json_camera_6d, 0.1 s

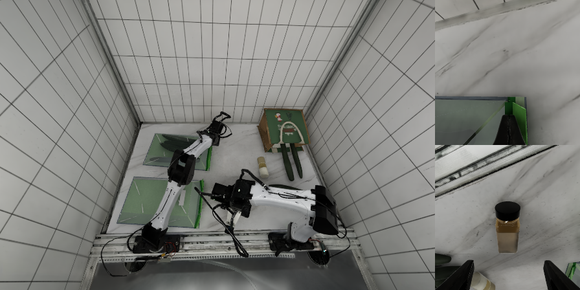R 80 280 798, 2 47 88, -95 -28 17, 75. L -46 -34 1143, -11 -1 99, 98 19 11, 0. Camera 909, 3 -61 -79
{"right": {"position": [0.080, 0.280, 0.798], "rotation": [-0.326, 0.838, -0.438, -0.945, -0.281, 0.167], "gripper": 0.075}, "left": {"position": [-0.046, -0.034, 1.143], "rotation": [0.190, -0.982, 0.008, 0.975, 0.190, 0.114], "gripper": 0.000}}

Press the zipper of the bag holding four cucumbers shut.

{"right": {"position": [0.080, 0.280, 0.798], "rotation": [-0.326, 0.838, -0.438, -0.945, -0.280, 0.168], "gripper": 0.075}, "left": {"position": [-0.036, -0.046, 1.125], "rotation": [0.112, -0.993, -0.027, 0.994, 0.112, -0.008], "gripper": 0.000}}
